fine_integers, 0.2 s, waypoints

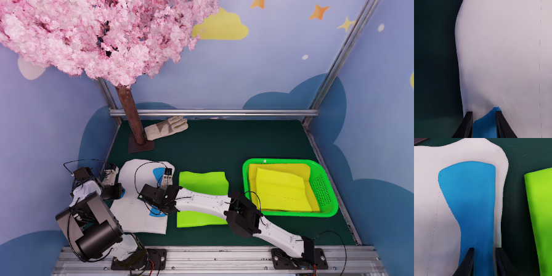R 260 236 40, 61 20 -77, 2 -97 -24, 27. L 260 445 44, 45 -10 -89, 0 -99 12, 28. Camera -120 54 879, 64 -1 -77, 0 -100 1
25955,23622,3968,-27494,810,-9422,2720,26013,44499,4387,29453,372,7009,2791

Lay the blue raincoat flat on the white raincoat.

26612,23437,4889,-27202,1444,-9934,2844,27053,44475,5475,29318,141,7769,2774
